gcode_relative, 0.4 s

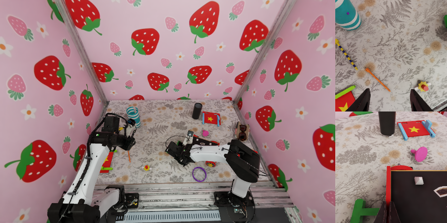R 296 -87 88, 80 -32 -51, -37 -93 0, 6. L 253 256 191, 45 -26 -85, -49 -87 0, 53. Camera -132 66 863, 67 -2 -74, -2 -100 1

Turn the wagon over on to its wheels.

T1 G91 G1 X0.0 Y0.1 Z-4.2 A0.0 B0.0 C0.0 S0.0
T2 G91 G1 X0.0 Y0.0 Z0.0 A0.0 B0.0 C0.0 S52.8
